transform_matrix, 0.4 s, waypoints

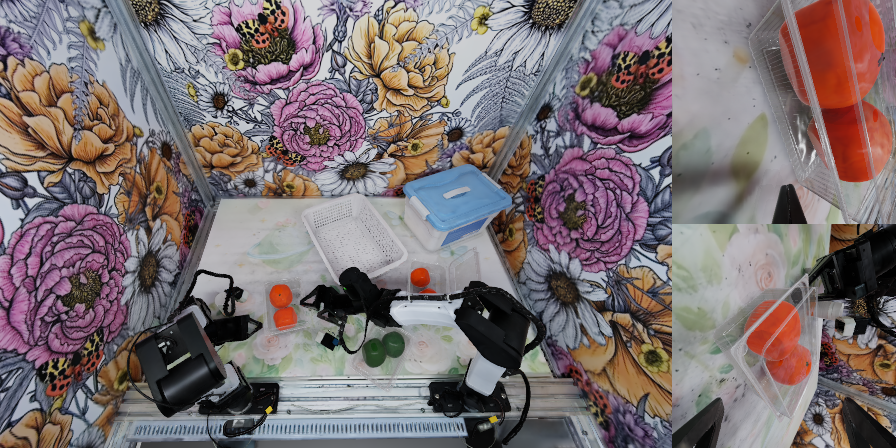R 209 117 100, 11 85 -52, 8 51 86, 84. L 184 284 32, 34 -65 -67, -17 -75 64, 0. Camera -133 58 886, 64 -1 -77, -1 -100 1
right matrix: -0.990 0.080 0.115 0.209 0.139 0.511 0.848 0.117 0.009 0.856 -0.517 0.100; gripper: 0.084
left matrix: 0.924 -0.168 0.344 0.184 0.108 -0.748 -0.655 0.284 0.367 0.642 -0.673 0.032; gripper: 0.000

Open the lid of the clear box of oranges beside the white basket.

right matrix: -0.990 0.082 0.118 0.214 0.144 0.513 0.846 0.134 0.009 0.854 -0.519 0.100; gripper: 0.085
left matrix: 0.926 -0.174 0.335 0.188 0.098 -0.745 -0.660 0.270 0.364 0.644 -0.673 0.031
